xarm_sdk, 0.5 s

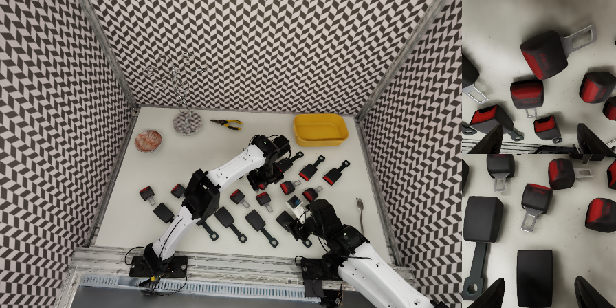R 164 -177 67, 47 45 -76, 69 -72 0, 73. L 284 -84 91, -11 -15 -98, 40 -91 10, 72. Camera -117 49 971, 53 0 -85, 1 -100 0
right.set_servo_cartesian([164.4, -176.9, 67.0, 179.8, -40.4, 43.9])
right.set_gripper_position(650)
left.set_servo_cartesian([284.0, -83.6, 90.7, 174.4, 9.3, 22.6])
left.set_gripper_position(647)

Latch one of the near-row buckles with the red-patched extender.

right.set_servo_cartesian([164.4, -177.1, 67.0, 179.8, -40.4, 43.9])
right.set_gripper_position(644)
left.set_servo_cartesian([268.5, -84.2, 71.0, 179.7, 14.0, 24.7])
left.set_gripper_position(641)
